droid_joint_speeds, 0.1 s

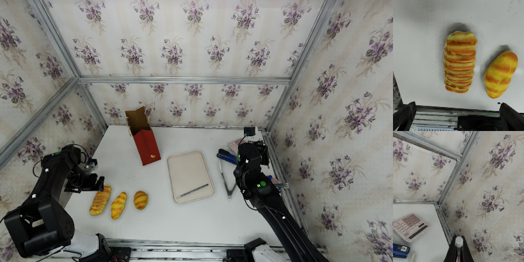R joints 20 62 59 -9 55 -18, 333 -321 360, 82 -56 -12, -46 -76 46, 5. L joints 24 88 72 -75 0 22, 233 407 129, -2 0 -100, 4 -100 0, 94. Camera -87 -67 873, 68 0 -73, 1 -100 1

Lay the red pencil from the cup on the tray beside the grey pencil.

[0.26, 0.18, 0.26, -0.49, -0.14, -0.16, 1.00, 0.00, 0.00, 0.00, 0.00, 0.00, 0.00, 0.00]
